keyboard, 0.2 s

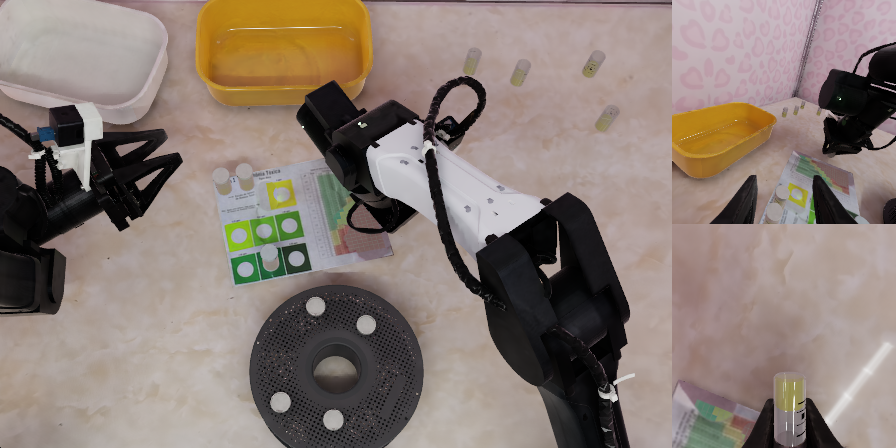R 97 847 392, 29 93 25, 60 3 -80, 21. L -185 727 393, 84 -3 53, 51 -23 -83, 42. Camera 877, 2 92 38, 100 -2 0

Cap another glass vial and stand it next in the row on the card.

R> a1 f6 x21
